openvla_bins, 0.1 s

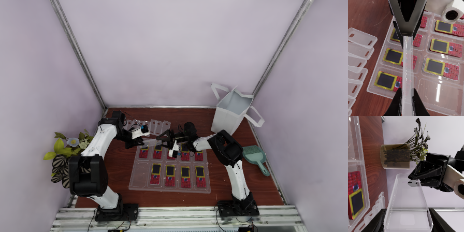R -85 145 860, -97 16 -16, 2 -66 -75, 55. L -178 148 832, 60 42 68, 21 74 -64, 12. Camera 903, 3 -65 -76

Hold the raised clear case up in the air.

128 128 128 128 128 128 37 128 128 128 128 128 128 19
